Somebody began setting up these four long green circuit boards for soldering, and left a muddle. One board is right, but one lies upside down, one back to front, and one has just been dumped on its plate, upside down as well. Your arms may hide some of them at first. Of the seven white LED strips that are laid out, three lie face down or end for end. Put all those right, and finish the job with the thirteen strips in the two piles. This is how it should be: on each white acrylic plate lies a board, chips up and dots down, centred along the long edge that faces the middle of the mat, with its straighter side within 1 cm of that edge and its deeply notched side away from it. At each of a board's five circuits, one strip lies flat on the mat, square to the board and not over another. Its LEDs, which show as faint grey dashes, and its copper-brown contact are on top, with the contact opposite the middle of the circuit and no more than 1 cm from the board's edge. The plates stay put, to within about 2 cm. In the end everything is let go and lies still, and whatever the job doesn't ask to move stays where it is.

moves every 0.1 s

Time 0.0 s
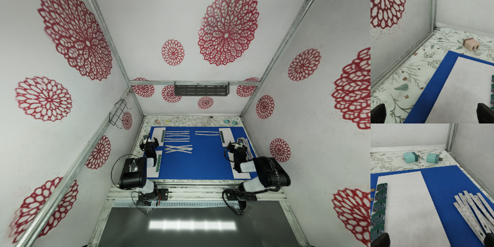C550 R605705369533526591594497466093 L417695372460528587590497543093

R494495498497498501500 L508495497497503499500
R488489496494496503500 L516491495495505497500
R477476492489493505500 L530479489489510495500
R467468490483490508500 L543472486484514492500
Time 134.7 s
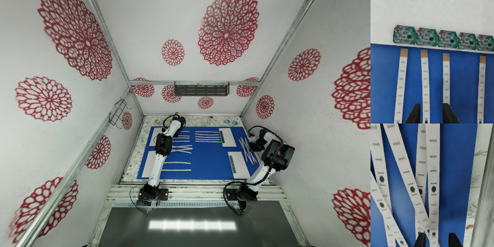C550 R639721352503600502599498488023 L458708392451587511494484598023

R496513499 L522482454497501481500
R496511499499500501500 L530492442496501473500
R496509499 L536501438494501469500
R496508499 L540504442495500467500
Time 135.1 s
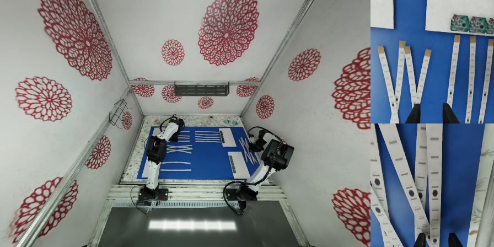C550 R639723351502600501599498488023 L464702372472596506492491599023

R496505500 L537507457496500471500
R496504500 L532509465496500475500
R497504500 L524510481497500482500
R497503499 L517510490498500488500
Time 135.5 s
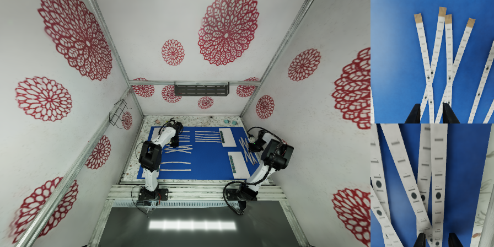C550 R639723352502600501599498489023 L470701361492600503491496600023

R498502499 L512510497499500493500
L508510499499500496500
L505509499
L504508499
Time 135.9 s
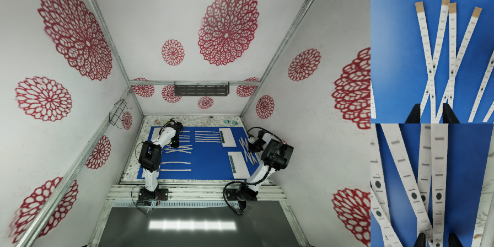C550 R638724351502600501599498488023 L472702360497600502491497600023

L503508499
L502508499
L502507499
L501506500
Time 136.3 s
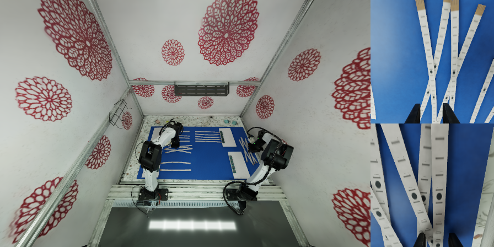C550 R638724351502600501599498488023 L473703360498600502491498600023

L501504500
L500503500
L500503499
L499502499
L499502499
L499502499
L499502499
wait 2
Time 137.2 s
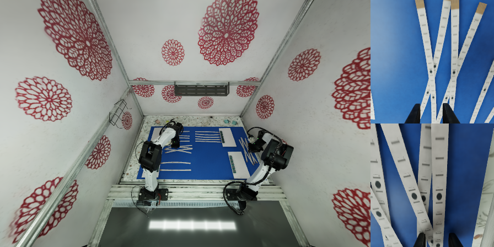C550 R638724351502600501599498488023 L473704360498600502491497600023

R500500500500500501490 L495504500500498499500
R500500500500500500490 L491506500500497498500
R501500500500500500488 L485511499501495496500
R504500499500500499494 L481512501502493494500
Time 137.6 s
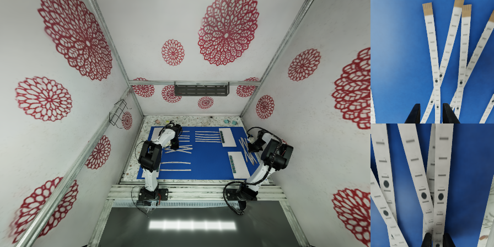C550 R637724352500600501599500489010 L470708358499600499488501599023

R505496500 L478511502504492493500
R505492500 L480508505506492491500
R505481501 L487506509508494492500
R506471502 L492506511509496493500
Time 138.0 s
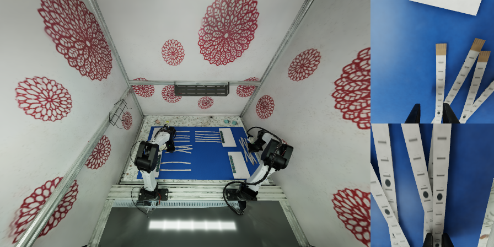C550 R637723351500600501599500489008 L462715356504600498478502598023

R495465501500494498500 L498506514509499494500
R483462501501487498500 L501505514508500496500
R458466494501474498500 L502502514507501497500
R438469492502463498500 L501503511505501498500
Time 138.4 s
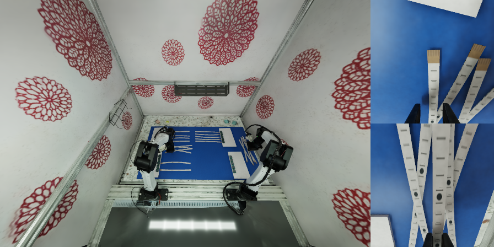C550 R630716351501600501600499503008 L462718358507600503477499597023

R424476487502456499500 L500504505503501498500
R422482487502453499500 L498506501
R424486488502452500500 L498505501500501499500
R424489490503452500500 L498503502
